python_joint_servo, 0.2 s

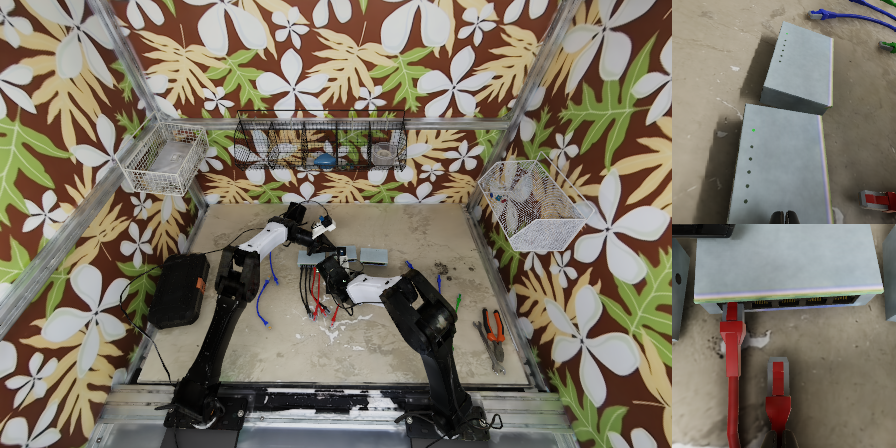R joints 42 119 69 -8 26 32, 397 -35 20, 63 2 -77, 3 -100 1, 6. L joints -17 155 131 -39 58 44, 507 0 45, -5 -87 -49, -96 -9 26, 0. Camera -97 -48 886, 65 4 -76, 4 -100 -2
right.servo_j([0.727, 2.077, 1.211, -0.132, 0.448, 0.566])
right.gripper.move(0.006)
left.servo_j([-0.297, 2.707, 2.288, -0.684, 1.011, 0.759])
left.gripper.move(0.000)

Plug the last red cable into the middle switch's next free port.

right.servo_j([0.704, 2.100, 1.260, -0.140, 0.430, 0.540])
right.gripper.move(0.000)
